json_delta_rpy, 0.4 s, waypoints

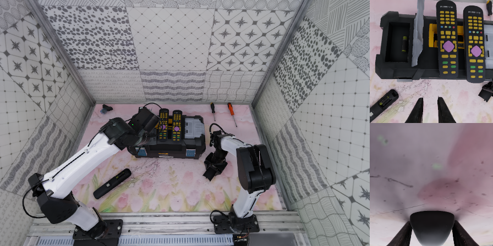R 250 -228 15, -21 18 -96, -65 -76 0, 50. L 307 76 282, 54 -8 -84, -3 -100 7, 16. Camera -86 -51 896, 60 -4 -80, -3 -100 2

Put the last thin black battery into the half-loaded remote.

{"right": {"position": {"x": 0.5, "y": 0.1, "z": 0.7}, "rotation": {"roll": 0.3, "pitch": 0.4, "yaw": -0.7}, "grip": 0.32}, "left": {"position": {"x": 11.7, "y": 49.6, "z": 0.0}, "rotation": {"roll": -0.9, "pitch": 0.2, "yaw": -2.3}}}
